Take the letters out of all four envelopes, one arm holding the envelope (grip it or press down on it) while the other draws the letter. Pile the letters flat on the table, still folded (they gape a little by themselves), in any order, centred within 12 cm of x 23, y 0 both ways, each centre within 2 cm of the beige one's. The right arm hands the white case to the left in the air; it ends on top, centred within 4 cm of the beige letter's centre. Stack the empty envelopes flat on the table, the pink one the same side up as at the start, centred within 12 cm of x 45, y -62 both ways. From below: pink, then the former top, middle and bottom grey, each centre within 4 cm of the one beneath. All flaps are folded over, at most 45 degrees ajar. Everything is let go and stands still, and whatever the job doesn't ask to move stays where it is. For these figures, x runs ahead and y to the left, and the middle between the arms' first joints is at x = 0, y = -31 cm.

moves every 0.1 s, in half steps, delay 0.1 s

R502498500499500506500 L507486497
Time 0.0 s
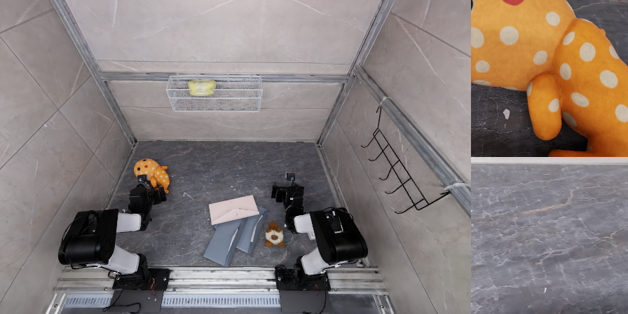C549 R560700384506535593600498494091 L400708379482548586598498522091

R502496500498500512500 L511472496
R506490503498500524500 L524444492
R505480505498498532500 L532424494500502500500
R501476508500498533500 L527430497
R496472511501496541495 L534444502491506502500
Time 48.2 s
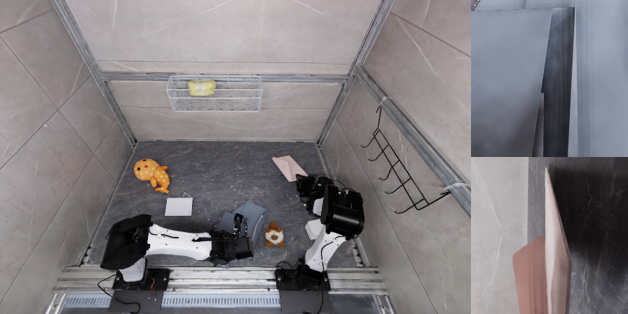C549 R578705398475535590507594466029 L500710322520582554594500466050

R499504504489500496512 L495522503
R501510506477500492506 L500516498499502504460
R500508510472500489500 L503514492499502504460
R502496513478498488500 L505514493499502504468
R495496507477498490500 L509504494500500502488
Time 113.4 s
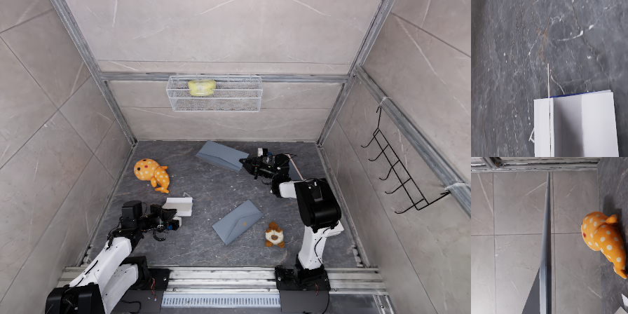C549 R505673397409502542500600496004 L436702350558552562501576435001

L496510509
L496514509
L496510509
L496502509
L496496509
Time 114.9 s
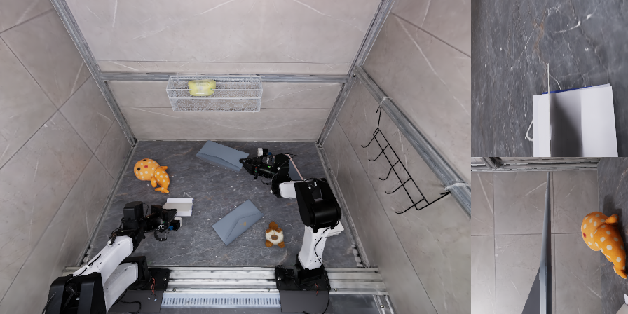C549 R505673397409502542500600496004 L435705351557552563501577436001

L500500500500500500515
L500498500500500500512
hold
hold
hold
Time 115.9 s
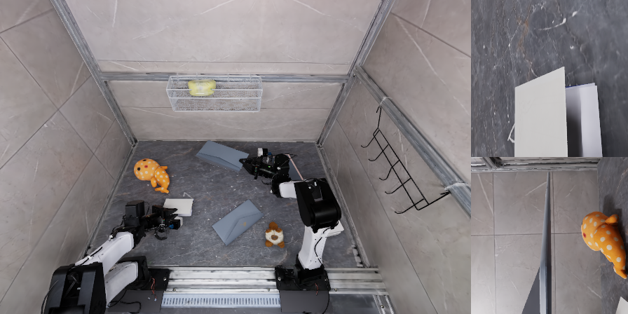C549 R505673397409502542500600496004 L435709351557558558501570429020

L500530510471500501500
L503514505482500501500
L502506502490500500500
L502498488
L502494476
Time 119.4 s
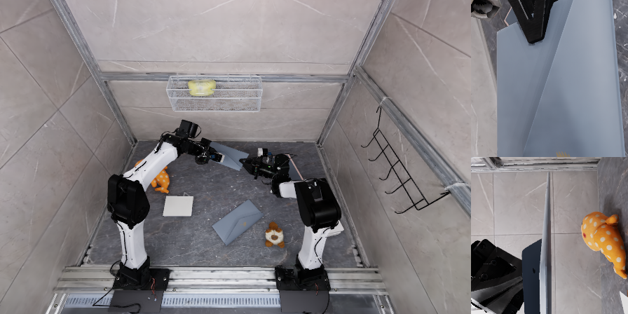C549 R505673397409502542500600496004 L484669402573564526468565431000

L523444517492502497500
L516420499490502498500
L511428484488502500500
L506448477484502501500
L505494472479502502500
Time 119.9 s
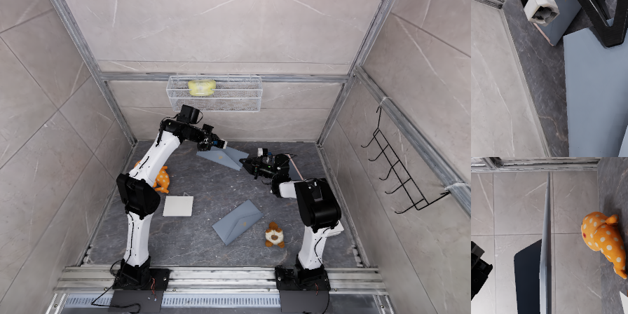C549 R505673397409502542500600496004 L486650407574560530469570436000

L504526478477502504500
L506538479477502504500
L508532487482502501500
L510520490488502500500
L510512492490502498500
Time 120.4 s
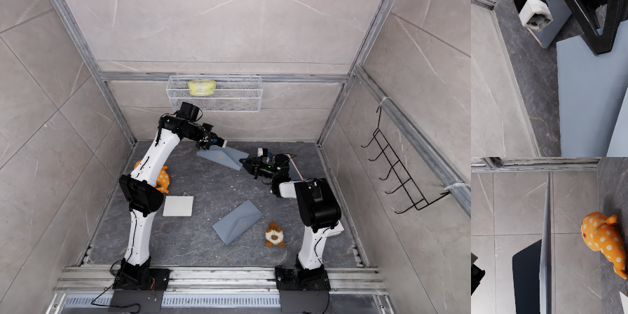C549 R505673397409502542500600496004 L486653405573564525468565431000

L509506494492502497500
L507504495494502497500
L505502497
hold
hold
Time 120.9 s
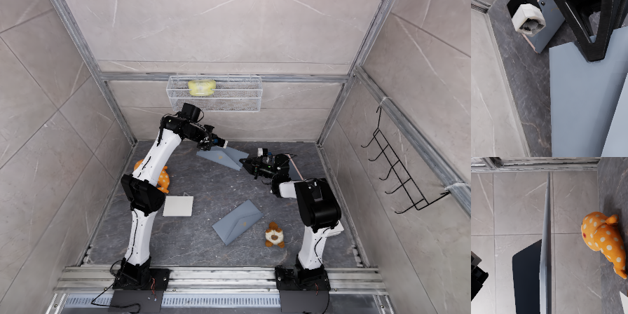C549 R505673397409502542500600496004 L487654404573564523468562429000

hold
hold
hold
R514504499500504498496 L503500492498498500514
R531508496498508498496 L507500485494494501506
R558516492497514495496 L513500472486488499506
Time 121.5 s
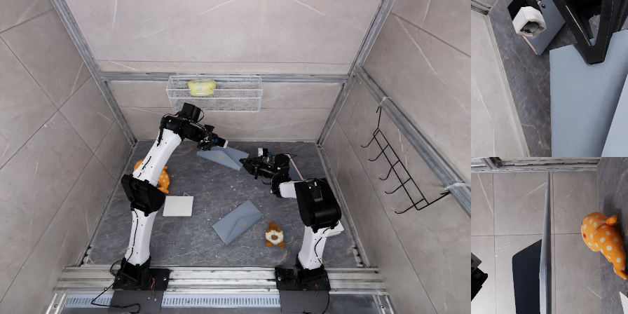C549 R506674397410502543500600496004 L488655403574564521468560427008

R578522486495520493496 L515488460484484499500
R579514482498520491496 L512472459486480499500
R579504482499522492496 L508458459490476498507
R579506482500522490496 L504460458488474498507
R584514483498522489496 L502470456486472499500
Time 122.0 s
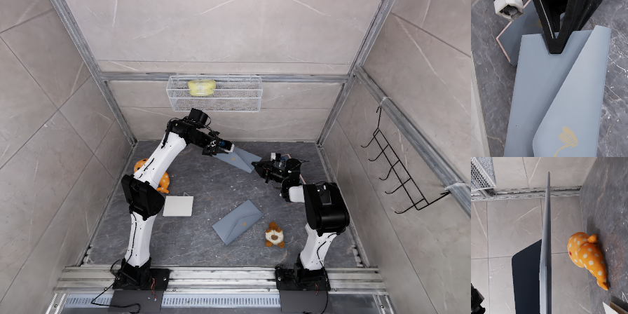C549 R523678396417508555504600492004 L493657394572567516474548416013

R562514485498516491496 L499472471492476501500
R562516485498516491496 L497478473492476501507
R564518481496518491496 L496482469490474500507
R577520478496520491496 L495484458486472501500
R562512481497516493496 L498476469492476501500
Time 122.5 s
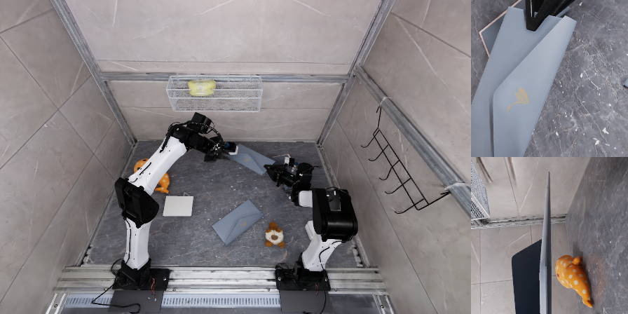C549 R538682395426513566507599488004 L495658386569571515484535408020

R560514483498518491496 L496474467492474499508
R562516481496520491496 L493482462490472500508
R567518480494522491496 L492488456487470502500
R578518484492532490496 L494488446484466499507
R578520486488538490496 L493490438482460499507
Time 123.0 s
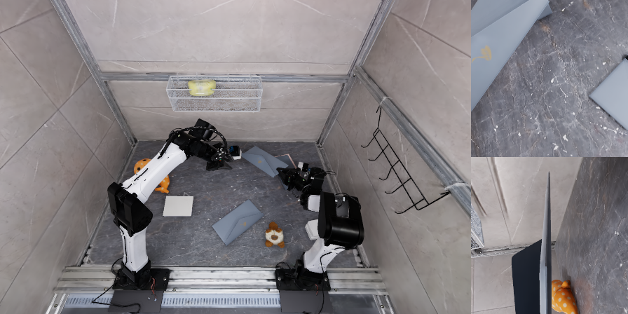C549 R551685394436518575509598484004 L496659377567573514494523403028

R574520487486544489496 L486498430478456500511
R575520491484548489496 L484498430478452498507
R570520493482548489496 L480502433478450498511
R571522491481548490496 L477508435478448498508
R559522490483540493496 L475512438480448496511
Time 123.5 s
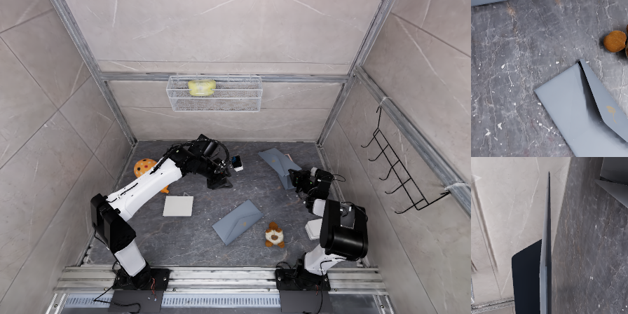C549 R567687394462528588509596473004 L495663358562578512518501402047

R547522488487532494496 L470518440480448496507
R529518487489522496496 L476508467489458496500
R515510486492512499496 L474508473491458496508
R508504487496508499496 L476510475492460497508
R502502488 L473516469494464497500
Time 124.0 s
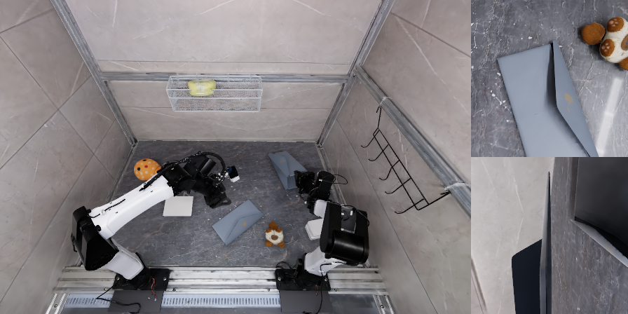C549 R572690394473534590508594467004 L492668346559580513538487409059

R502500488 L474510473496468497507
R500500488 L476506485499470496507
R500500490 L479504490501472496500
R499500494 L481504494503476496500
L482502497505480497500
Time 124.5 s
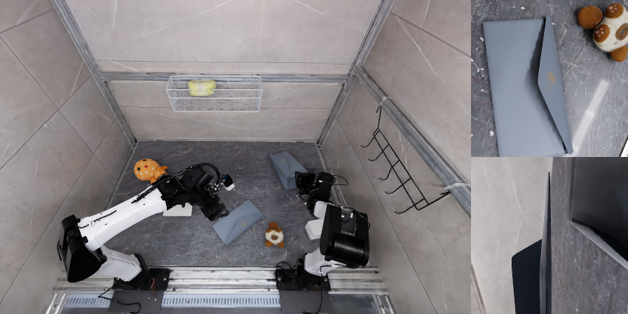C549 R573690393475535591508594466004 L489673338556581514552479417067

L486498501507482497500
L486498501507484497500
L486500501507486497500
L484502501507486497500
L484500501509486498500
